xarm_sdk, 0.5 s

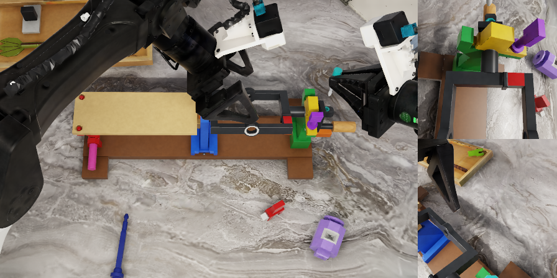R 342 -201 175, 54 69 -49, 67 -70 -25, 10. L 338 -75 147, -24 -71 -67, -93 -2 36, 93. Camera -4 -6 834, 36 -2 -93, 1 -100 3
right.set_servo_cartesian([342.1, -200.9, 174.8, -153.0, -57.0, 20.6])
right.set_gripper_position(90)
left.set_servo_cartesian([337.7, -75.0, 146.7, 151.6, -40.7, -69.2])
left.set_gripper_position(837)

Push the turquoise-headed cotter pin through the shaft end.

right.set_servo_cartesian([342.3, -201.1, 174.8, -153.0, -57.0, 20.6])
right.set_gripper_position(0)
left.set_servo_cartesian([330.6, -97.0, 129.3, 151.4, -41.0, -69.5])
left.set_gripper_position(850)
